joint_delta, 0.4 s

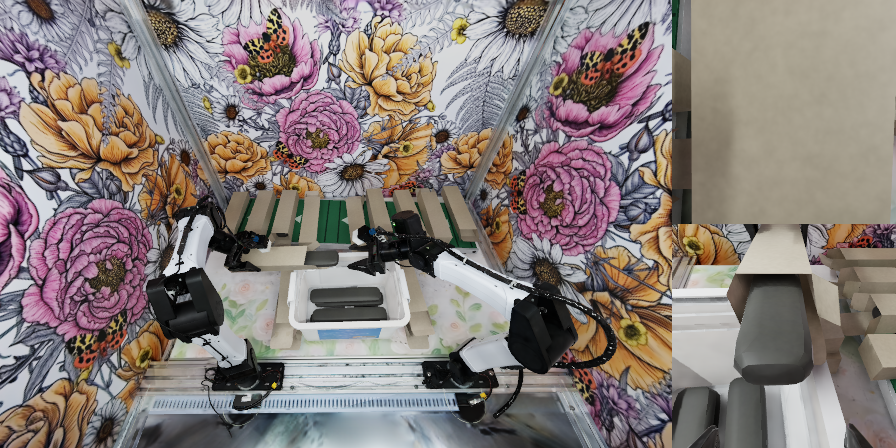R joints 31 80 56 -11 -46 -29, 259 -5 226, 12 91 -39, 99 -10 6, 60. L joints 16 92 83 -84 34 113, 286 287 187, 11 -55 -82, -98 7 -18, 69. Camera -176 30 853, 67 2 -74, 0 -100 -3

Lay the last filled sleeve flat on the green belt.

R497497484543477518471 L500511502501514507493
